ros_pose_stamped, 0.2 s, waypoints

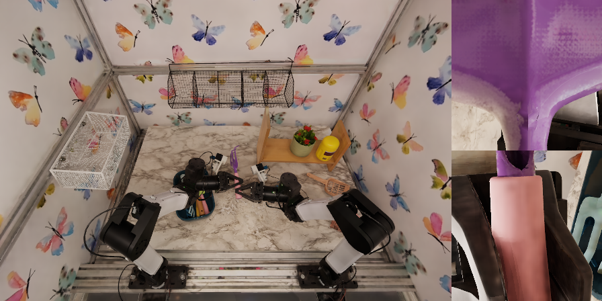R 259 7 175, 13 99 -6, 27 -9 -96, 23. L 294 9 184, 15 -97 -19, -28 -23 93, 22. Camera -108 55 894, 62 0 -79, 0 -100 -1
right_pose: {position: {x: 0.2594, y: 0.0065, z: 0.1747}, orientation: {x: -0.725, y: -0.056, z: -0.140, w: 0.672}}
right_gripper: {position: 0.0235}
left_pose: {position: {x: 0.2945, y: 0.0095, z: 0.1844}, orientation: {x: 0.770, y: -0.064, z: 0.147, w: 0.618}}
left_gripper: {position: 0.0218}

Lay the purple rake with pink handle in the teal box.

right_pose: {position: {x: 0.2599, y: 0.0059, z: 0.1753}, orientation: {x: -0.724, y: -0.057, z: -0.142, w: 0.673}}
right_gripper: {position: 0.0000}
left_pose: {position: {x: 0.2969, y: 0.0103, z: 0.1862}, orientation: {x: 0.768, y: -0.061, z: 0.155, w: 0.619}}
left_gripper: {position: 0.0000}
